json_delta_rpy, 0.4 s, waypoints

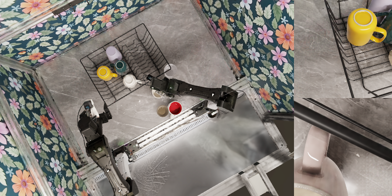R 243 -92 90, 21 7 -98, 48 -88 4, 21. L 299 269 272, 72 -18 -67, -24 -97 0, 95. Camera 170 44 1216, 5 -2 -100, -48 -87 0

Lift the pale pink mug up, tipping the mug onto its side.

{"right": {"position": {"x": 1.1, "y": -3.6, "z": -9.9}, "rotation": {"roll": -0.9, "pitch": 1.3, "yaw": -0.5}, "grip": 0.00}, "left": {"position": {"x": 0.1, "y": 0.1, "z": 0.2}, "rotation": {"roll": 0.0, "pitch": -0.1, "yaw": 0.0}, "grip": 1.00}}
